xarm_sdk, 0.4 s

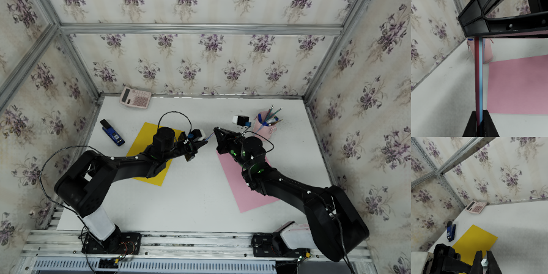R 354 -72 223, 81 58 -8, 48 -73 -49, 4. L 353 -21 148, 47 -84 -27, -88 -42 -24, 4. Camera -118 -30 868, 57 0 -82, 1 -100 1
right.set_servo_cartesian([354.3, -71.8, 223.5, -98.8, -60.0, -46.4])
right.set_gripper_position(38)
left.set_servo_cartesian([352.6, -21.2, 148.4, -138.1, -68.9, -104.3])
left.set_gripper_position(34)

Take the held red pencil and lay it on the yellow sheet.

right.set_servo_cartesian([354.1, -71.6, 223.3, -98.9, -60.0, -46.3])
right.set_gripper_position(236)
left.set_servo_cartesian([353.2, -19.7, 147.5, -139.4, -68.7, -102.7])
left.set_gripper_position(0)
